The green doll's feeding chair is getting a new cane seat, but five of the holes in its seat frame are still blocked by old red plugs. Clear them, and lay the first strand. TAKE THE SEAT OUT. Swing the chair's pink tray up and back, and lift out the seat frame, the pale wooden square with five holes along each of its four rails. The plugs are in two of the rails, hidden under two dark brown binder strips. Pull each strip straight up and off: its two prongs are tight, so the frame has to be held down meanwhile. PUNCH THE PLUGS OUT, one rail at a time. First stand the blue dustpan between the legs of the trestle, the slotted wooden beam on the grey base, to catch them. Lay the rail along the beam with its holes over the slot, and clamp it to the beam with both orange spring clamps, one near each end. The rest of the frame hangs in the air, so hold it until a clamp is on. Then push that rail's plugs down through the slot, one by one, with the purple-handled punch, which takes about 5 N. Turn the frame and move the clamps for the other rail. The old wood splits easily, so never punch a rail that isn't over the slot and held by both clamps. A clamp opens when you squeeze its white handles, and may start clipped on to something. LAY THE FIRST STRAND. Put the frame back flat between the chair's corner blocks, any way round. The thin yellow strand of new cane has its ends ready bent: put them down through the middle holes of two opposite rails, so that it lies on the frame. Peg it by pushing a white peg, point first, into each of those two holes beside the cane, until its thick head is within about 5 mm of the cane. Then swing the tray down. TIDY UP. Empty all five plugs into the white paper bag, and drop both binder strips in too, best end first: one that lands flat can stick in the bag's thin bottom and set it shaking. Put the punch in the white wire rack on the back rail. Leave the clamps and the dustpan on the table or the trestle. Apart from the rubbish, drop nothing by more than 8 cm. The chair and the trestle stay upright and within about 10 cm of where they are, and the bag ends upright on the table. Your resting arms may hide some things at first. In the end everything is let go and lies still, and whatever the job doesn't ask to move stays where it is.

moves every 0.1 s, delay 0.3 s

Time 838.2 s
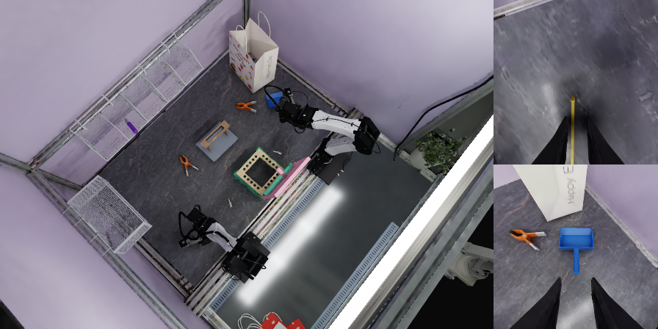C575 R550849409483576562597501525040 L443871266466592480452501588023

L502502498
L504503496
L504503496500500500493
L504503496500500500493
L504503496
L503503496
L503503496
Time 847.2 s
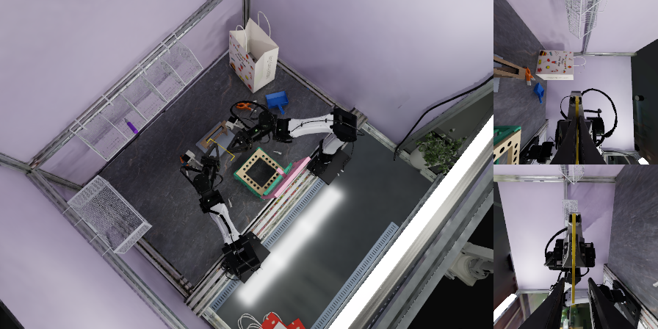C575 R481802339416498446498600499029 L470796348525503597500400503002

R496496500
R496496500
R496496501
R497497501499501500490
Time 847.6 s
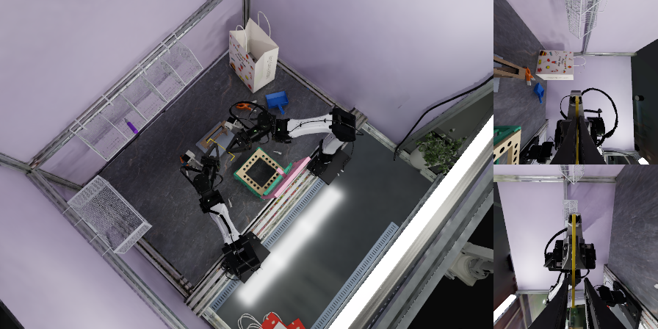C575 R481802338416498446498600499021 L470796348525503597500400503002

R498498501499501500490
R499499500500500500494
hold
hold
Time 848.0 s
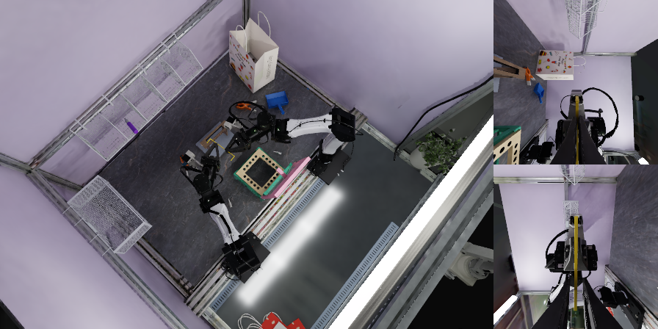C575 R480801339415497447498600498012 L470796348525503597500400503002

hold
R500501500500500499489
R500501500500500499489
hold
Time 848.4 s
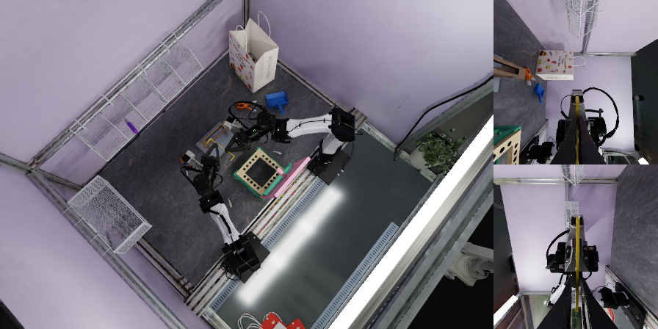C575 R479801339415497447498600498012 L470796348525503597500400503002

hold
hold
hold
hold
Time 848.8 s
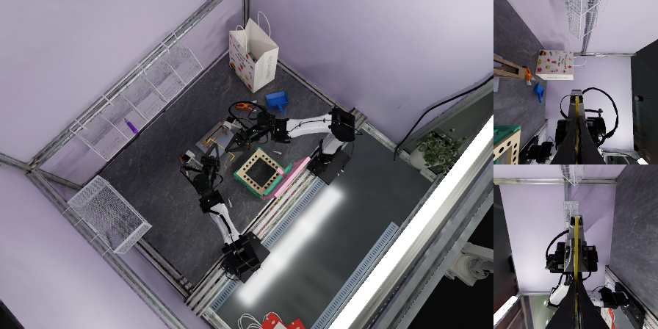C575 R479801339415497447498600498003 L470796349525503597500400503002

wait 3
R501500500 L501500500500501501529
L501500500500501501529
L501500500500501500520
hold
L497500486
L493500474500500499500
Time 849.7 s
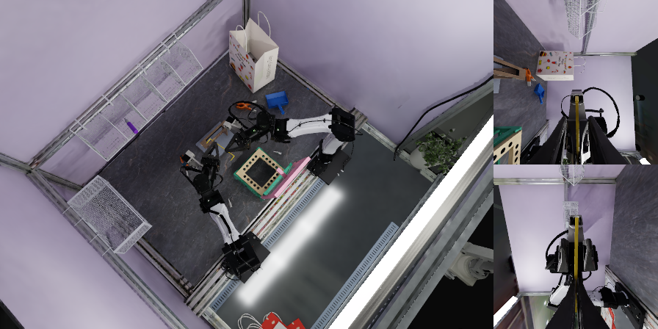C575 R479801339415498447499600498003 L470796349525503597502400502029

L494506461497498500500
L497510454495497502500
R509508499510501501499 L509527455484498509500
R516515499520501501499 L515547458474497515500
